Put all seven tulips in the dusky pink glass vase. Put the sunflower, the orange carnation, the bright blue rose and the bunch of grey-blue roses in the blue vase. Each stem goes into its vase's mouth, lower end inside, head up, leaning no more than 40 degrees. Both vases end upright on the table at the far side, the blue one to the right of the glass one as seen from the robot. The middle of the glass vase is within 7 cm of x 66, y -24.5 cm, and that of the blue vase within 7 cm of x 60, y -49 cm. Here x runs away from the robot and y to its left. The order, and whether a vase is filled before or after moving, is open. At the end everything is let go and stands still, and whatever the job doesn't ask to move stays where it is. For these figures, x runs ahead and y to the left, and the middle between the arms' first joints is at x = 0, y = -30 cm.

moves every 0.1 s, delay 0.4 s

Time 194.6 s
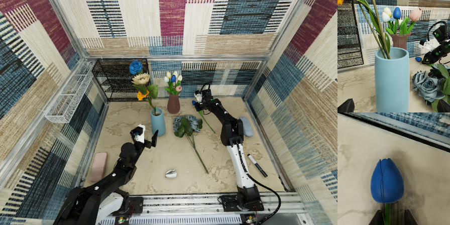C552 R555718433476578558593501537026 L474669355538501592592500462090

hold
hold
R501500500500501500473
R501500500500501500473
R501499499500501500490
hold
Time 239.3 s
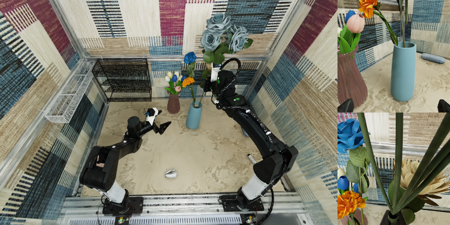C552 R553620401490520598600499510008 L497665370583501556556499417091

R505498495 L513506501498496501500
R509498490 L526511502498493501500
R515496482 L549518505497486502500
R519492477 L564524508496481503500
R520489474 L566521516498477504500
R520490474 L559516524499474504500
R515495478 L544509538500476502500
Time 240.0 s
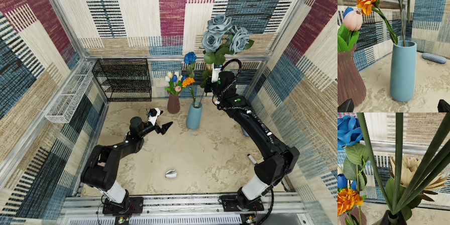C552 R555621399492521597600499509008 L504669370582504557557497418091

R511500482498498499492 L534506544500480502500
R504505491497498498492 L524504547500485501500
R499508497497498498492 L522504544499489501500
R497510500497498498492 L522504536499494501500
R497510501497498498492 L523505531498496501500
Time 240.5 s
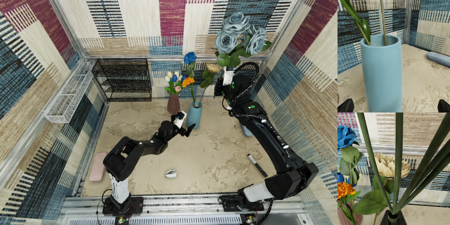C552 R564616389493517598600500507008 L532676374572508569569499428091

R497507500497498499492 L520506523498498501500
R497505500498498499492 L517506519498498501500
R498504500 L511506509497498501500
R499502501 L506505503498498501500
R499502501 L503504499
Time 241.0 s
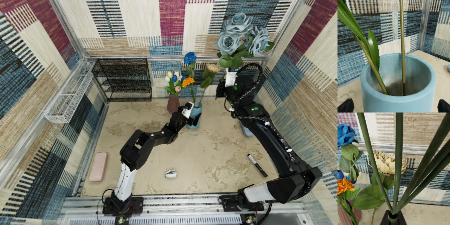C552 R565616388492518598600499508008 L542675393565507576576500435091

L503502498
L503501498
L503501498
L504501498
L503500498
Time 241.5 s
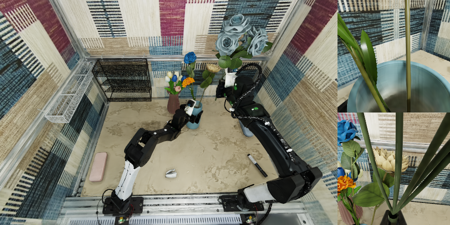C552 R564617388491520598600499510008 L544677396564509576576500436091

hold
hold
hold
hold
L500500500500500500460
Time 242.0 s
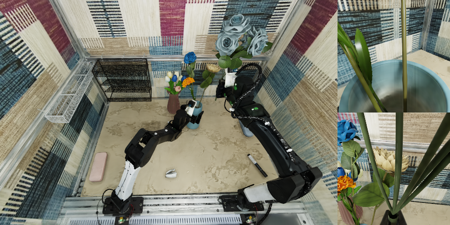C552 R564617388491520598600499510008 L545677396563509577577500436091

L500500500500501500460
L499500500500500500460
L500500500500500500460
L500500500500500500460
L500495500
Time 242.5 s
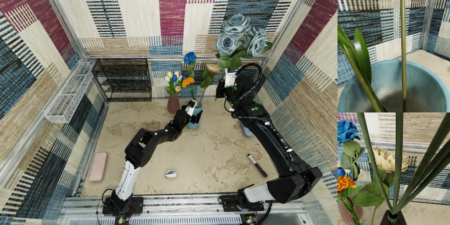C552 R564617388491520598600499510008 L545677396563509577577500437078

L500491500
L501481502
L502472504
L509469513
L515467522
L521468531504500497490
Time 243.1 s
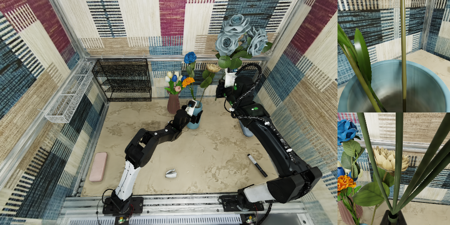C552 R564618388491520598600499510008 L545677396563510577577500437078

L522468534506500496490
L522469534507500495490
L521469533507500495490
L518476529507500495490
L514483524506500496490
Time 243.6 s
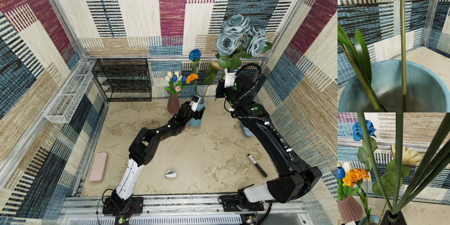C552 R564618388491520598600499510008 L552677404562517576577499437078

L506492514506500496490
L500500508505500497490
L497503503504500497490
L497506503504500497490
L497508503503500498490
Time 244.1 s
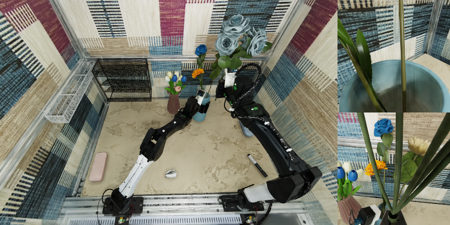C552 R564618388491520598600499510008 L560677414563514577577499437078

L497510503
L497510503
L496510503
L496510502
L496510502
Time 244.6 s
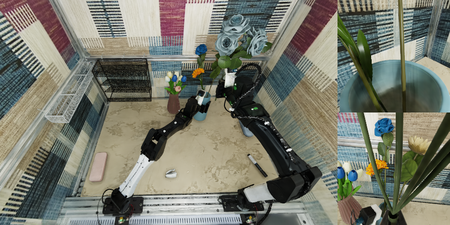C552 R564618388491520598600499510008 L561677415563511577577499437078

L496510502
L496510502
L496510502
L497510502
L497509502
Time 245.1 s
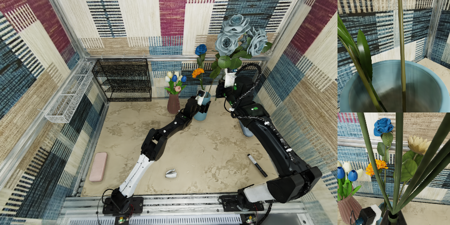C552 R564618388491520598600499510008 L561677415563510577577499437078

L498509502
L498509502
L498509502
L498509502
L498509501
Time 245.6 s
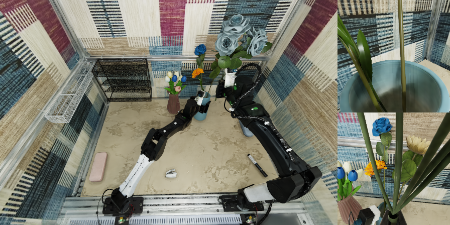C552 R564618388491520598600499510008 L561677415564507577577499436078

L499509501
L499508501
L499508501
L499508501
L499508501
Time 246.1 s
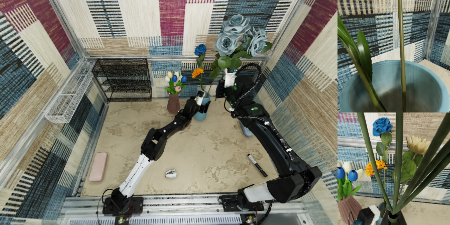C552 R564618388491520598600499510008 L561677415564507576577499436078

L499508501
L499508501
L499507501
L499508501
L499508501
L499507501
L499507501
L499507501
L499507501
L499507501
L499506500
L499507500
L499507500499499501514
L499507500499499501513
L499507500499499501513
L501485499503500498500
L501472499505500496500
L501473499504500496500
L501470499504500496500
L501468498504500496500
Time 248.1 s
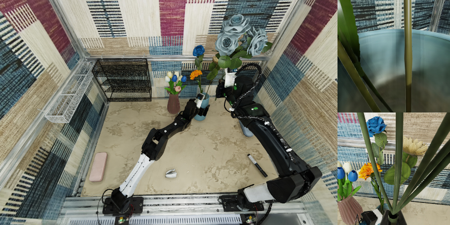C552 R564618388491520598600499510008 L560686416563514576577500436090

L495467491504500496500
L489466484504500496500
L477464469504500496500
L470460459505500495500
L463446454510502492500
L462416455516503487500
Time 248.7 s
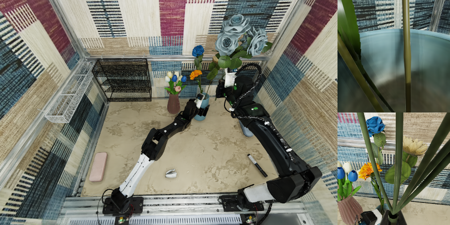C552 R564618388491520598600499510008 L559686415563515576577499437090

R498500505 L457395459522508482500
R495501511500501500492 L452389461524513479500
R490503521 L448396462524518479500
R487507528499502500492 L446407460523521481500
R484509531 L449415456522523483500
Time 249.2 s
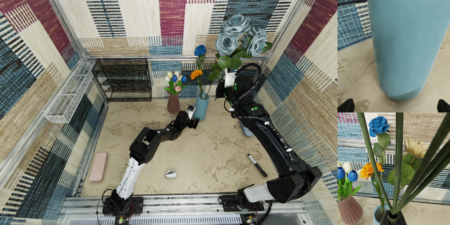C552 R564617388491520598600499510008 L540699397558534574579499439090

R484508530499503500492 L453418451522525485500
R487505525 L465421454522524487500
R490502520 L476427459522523489500
R495501511 L496436469521520491500
R498500504 L509446476520516493500
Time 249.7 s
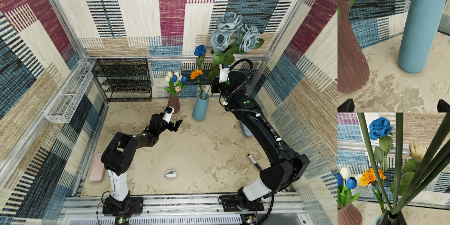C552 R559619399492520598600498509008 L507685383569523569572490432090

L515452483518513495500
L514453486518510495500
L513453488518509495500
L512454489518508495500
L510457491516506496500
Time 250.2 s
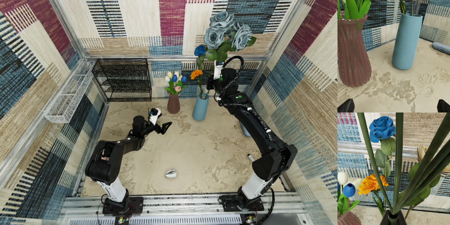C552 R557620404493520598600497507008 L497678376578515561563488423090

L507466494513504497500
L505478497509503498500
L503489500505501499500
L501495502
L501498503
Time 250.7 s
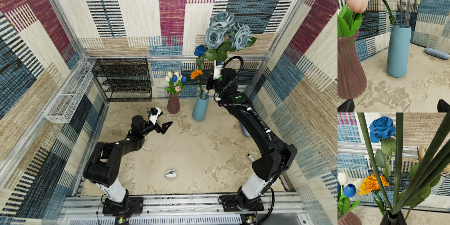C552 R557620404494520598600498507008 L499669373582506557558494419090

L500499503
L500500503
L499501503
L499502503
L499503502
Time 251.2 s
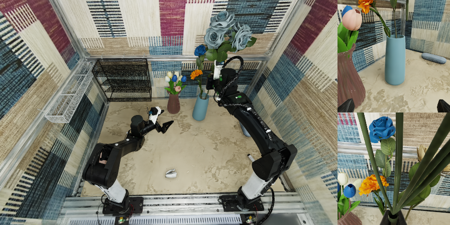C552 R557619404494520598600499507008 L500666372583502556556498417090

L499503502
L499503501
L499504501
L499504501
R499506505501500500492 L500503501
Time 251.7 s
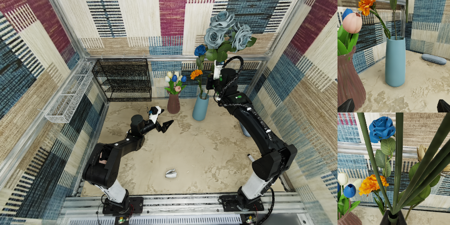C552 R557619404494519598600499507008 L500665373583502556556498417090

R497511510503499500492 L500503501
R496522517505499500492 L500503500
R494536523505499499492 L500503500
R495547522503499498492 L500503500
R497549518502499498492 L500502500
R499549510503499499492 L500502500
R501547506504499499492
R500550505503499497492
R499552505502499494492
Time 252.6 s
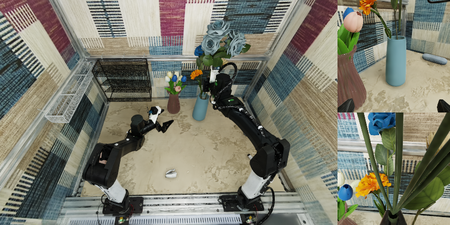C552 R555632410494516598600499507008 L500666373583502556557498418090

R497541505501499489492
R496530503501500486492
R498519502501500488492
R499515499502500492492
R501515498500500495492
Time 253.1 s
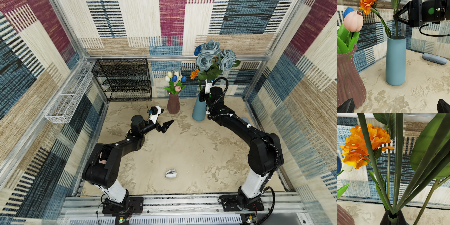C552 R554653412494517598600495507008 L500666373583502556557498418090

R502516499499501496492
R502514499498500497492
R502513499498500497492
R502513498
R501513498
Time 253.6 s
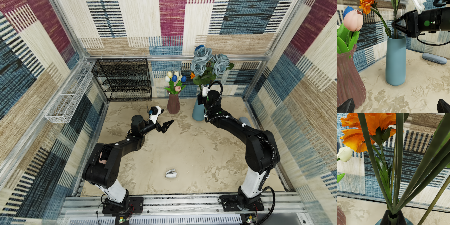C552 R553655413494515599599487508008 L500666373583503556557498418090

R501512498
R501507499
R501503500
hold
hold
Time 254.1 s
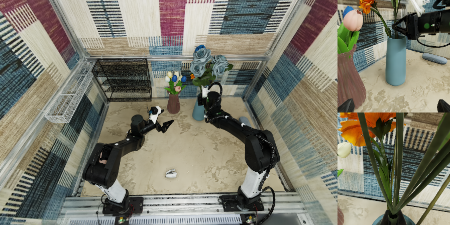C552 R553658412495516598599485508008 L500666373583503556557498418090

R501501500500500500514
R500501500500500500511
R500501500500500500509
R500502500
hold
hold
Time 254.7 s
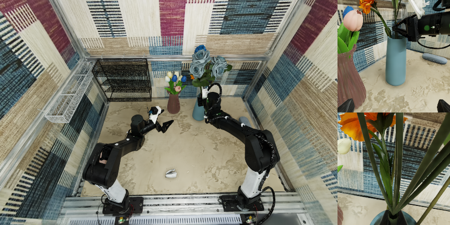C552 R553658412495516599598484508014 L500666373583503556557498418090

hold
hold
hold
hold
R500499500500500501524
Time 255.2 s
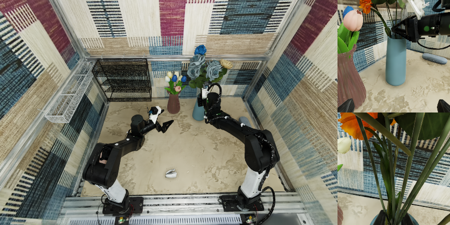C552 R553659412495517598598484508019 L500666373583503556557498418090

R500499500500500501524
R500500500500500500514
hold
hold
hold
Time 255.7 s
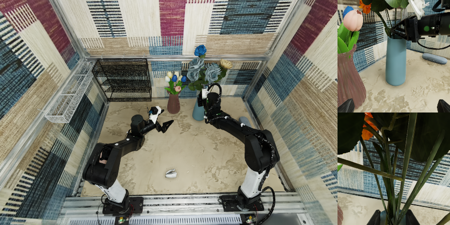C552 R553658412495516598598484508042 L500666373583503556557498418090

hold
hold
hold
hold
R500498499
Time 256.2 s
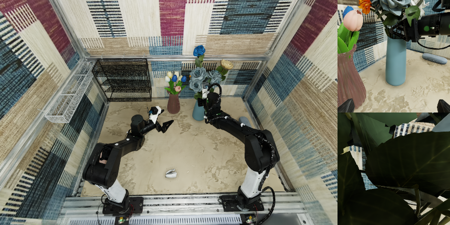C552 R554658412495517599598484507043 L500666373583503556557498418090

R500496499
R500493499
R500490498
R500489493
R501488488
R502486480
R502485472
R501481468
R502479468
R503480465
R504482462
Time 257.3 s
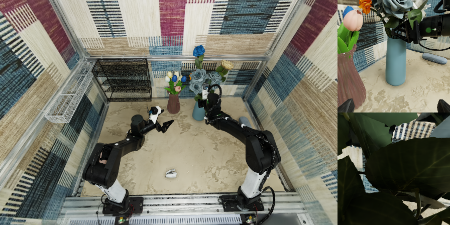C552 R554660410495519598598483508043 L500666373583503556557498418090

R505482453
R505483445
R506485440
R507488439
R508493441498503501500
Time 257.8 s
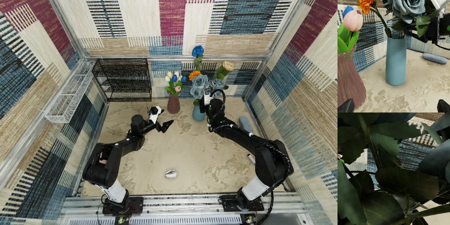C552 R554656395494518598598483509043 L500666373582503556557498418090

R509498442496503500500
R510502451496504500500
R510505459495504499500
R509510476495504498500
R508513489494504498500
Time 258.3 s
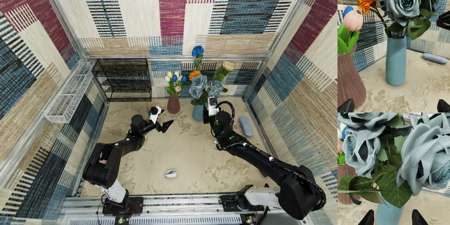C552 R553649374492513599598484510043 L500666373583503556557498418090

R507514496495503498500
R505513497495502498500
R504511497496502499500
R504509498497502499500
R503507498
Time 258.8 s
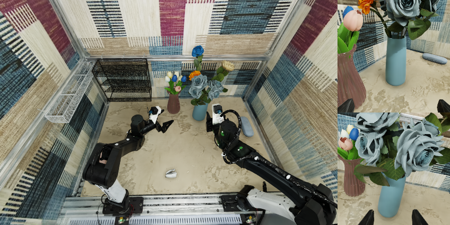C552 R555646362493513599598485509043 L500666373582503556557498418090

R502504498
hold
hold
R500498499
hold
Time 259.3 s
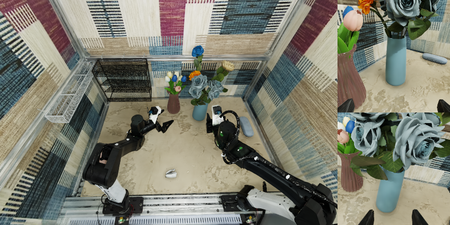C552 R556649361495516599598484508043 L500666373582503556557498418090

hold
hold
hold
hold
hold
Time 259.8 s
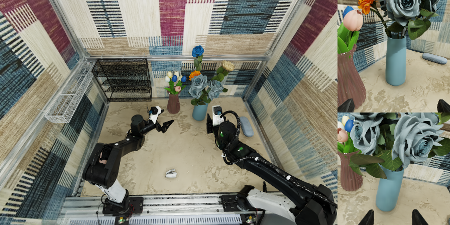C552 R556649361495516599598484507043 L500666373582503556557498418090

hold
hold
hold
hold
hold
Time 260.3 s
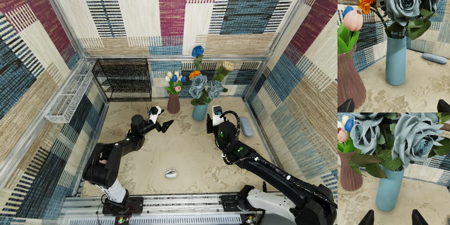C552 R556649361495516599598484507043 L500666373582503556557498418090

hold
hold
hold
hold
hold
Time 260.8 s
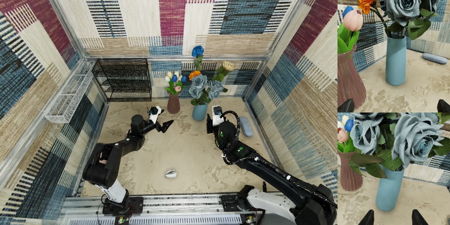C552 R556649361495516599598484507043 L500666373582503556557498418090

done
